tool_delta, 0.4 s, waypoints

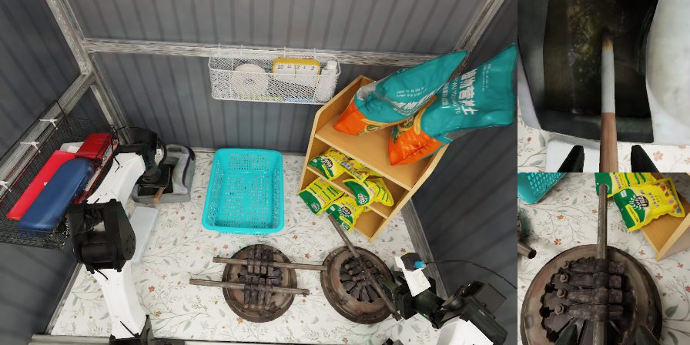R 362 716 215, -33 62 71, 91 1 41, 43. L -336 750 546, -13 94 31, 99 12 4, 35. Camera 871, 2 78 62, 100 -2 0

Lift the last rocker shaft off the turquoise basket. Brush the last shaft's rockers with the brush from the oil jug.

R502495491501495503501 L500500500500500500501
